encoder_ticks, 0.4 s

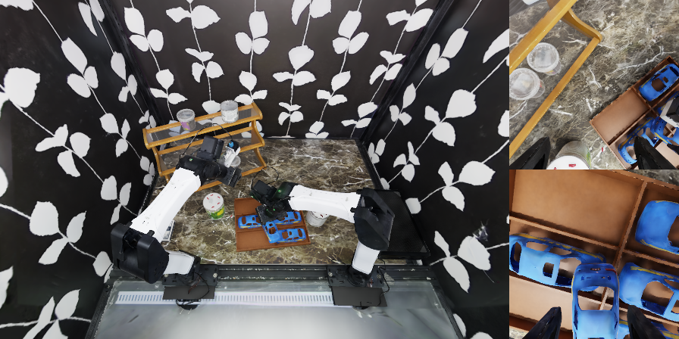R joints 61 105 76 -49 5 37, 209 17 83, 19 14 -97, 37 -93 -6, 58. L joints -20 76 72 -49 8 9, 320 162 227, 50 -34 -80, -54 -84 3, 74. Camera -158 75 873, 61 0 -79, 1 -100 1
2747,3240,2918,1489,2101,2467,58,1816,2917,2862,1495,2144,2154,74

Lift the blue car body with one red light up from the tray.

2771,3256,2885,1538,2155,2477,59,1816,2917,2862,1495,2144,2154,74
